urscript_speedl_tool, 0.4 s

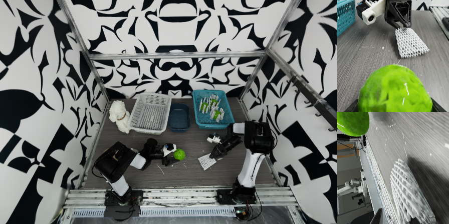R 264 852 336, -80 43 -42, 38 90 20, 27. L 47 837 343, 94 31 13, 14 -1 -99, 67. Camera 907, 0 78 63, 100 0 0

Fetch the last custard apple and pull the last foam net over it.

speedl(in_tool([0.002, -0.003, -0.001, 0.00, 0.00, 0.00]), a=5) # right
rq_move(180) # right
speedl(in_tool([0.000, 0.000, 0.000, 0.00, 0.00, 0.00]), a=5) # left
rq_move(95) # left
